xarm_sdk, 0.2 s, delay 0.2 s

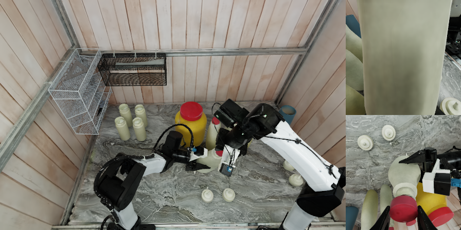R 231 -51 292, 18 22 -96, 26 93 26, 38. L 259 -15 145, -6 -96 -26, -98 11 -16, 46. Camera -139 101 911, 66 4 -75, 3 -100 -3
right.set_servo_cartesian([231.1, -50.6, 292.4, 165.0, 6.4, 163.0])
right.set_gripper_position(343)
left.set_servo_cartesian([258.9, -15.2, 145.0, -148.9, -72.2, -126.2])
left.set_gripper_position(417)

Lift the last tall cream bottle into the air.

right.set_servo_cartesian([237.6, -43.7, 272.0, 165.6, 6.1, 162.0])
right.set_gripper_position(0)
left.set_servo_cartesian([259.9, -14.6, 145.1, -149.0, -72.0, -125.8])
left.set_gripper_position(0)
